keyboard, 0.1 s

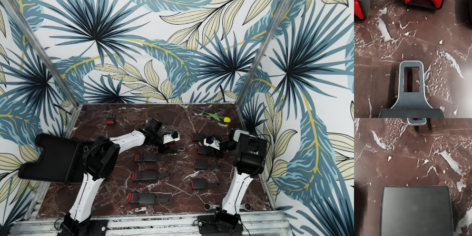R 205 871 440, -76 65 9, 10 -2 99, 49. L 11 869 455, 77 63 -5, 2 -10 -99, 53. Camera 894, 3 79 61, 100 -4 0

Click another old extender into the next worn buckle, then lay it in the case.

R> x43 L> d1 r2 x41
